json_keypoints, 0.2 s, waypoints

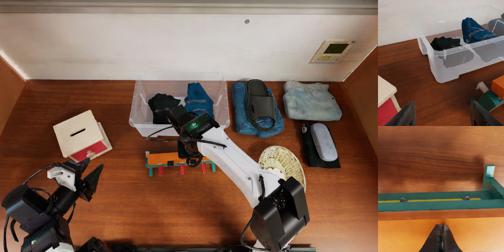R 321 -39 140, 16 -1 -99, 7 -100 3, 0. L 250 265 219, 88 -39 -27, -40 -92 1, 45. Camera 60 -15 820, 47 -1 -88, 0 -100 1
{"right": {"points": [302.2, -37.5, 258.3, 320.8, -29.3, 139.6, 322.1, -49.2, 140.1]}, "left": {"points": [143.9, 311.7, 250.9, 236.6, 235.2, 219.1, 262.8, 294.7, 218.5]}}

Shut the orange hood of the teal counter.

{"right": {"points": [275.0, -31.7, 266.7, 295.8, -21.8, 148.5, 297.5, -41.8, 148.8]}, "left": {"points": [143.9, 311.7, 250.8, 236.3, 234.7, 219.2, 262.9, 295.0, 218.7]}}
